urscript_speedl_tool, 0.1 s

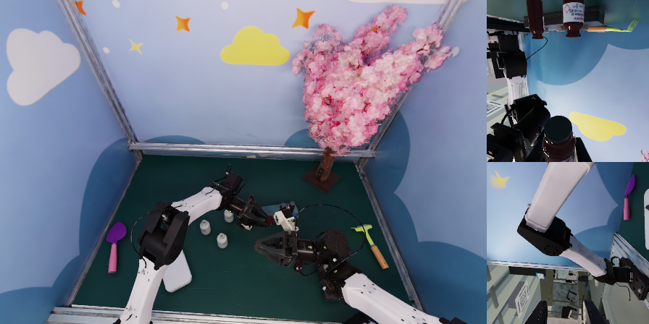R 44 595 246, -99 -6 9, -6 100 5, 31. L 77 714 382, 88 12 -46, 46 1 89, 25. Camera 860, 0 73 68, 100 0 0

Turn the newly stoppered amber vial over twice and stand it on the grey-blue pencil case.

speedl(in_tool([-0.025, -0.001, 0.014, 0.03, -0.15, -0.03]), a=5) # right
rq_move(167) # right
speedl(in_tool([0.006, 0.001, -0.001, 0.03, -0.02, 0.01]), a=5) # left
rq_move(255) # left
